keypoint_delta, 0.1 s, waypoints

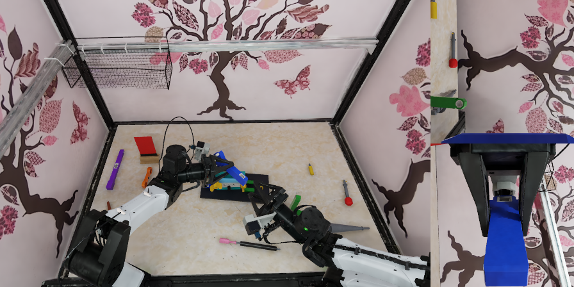R 121 664 362, -68 -6 73, 13 -99 4, 66. L 40 655 440, 96 14 24, 13 -99 4, 30. Camera 894, 0 77 64, 100 0 0

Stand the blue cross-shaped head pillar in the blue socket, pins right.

R486490511498506498498497499 L500501501496532499503473501
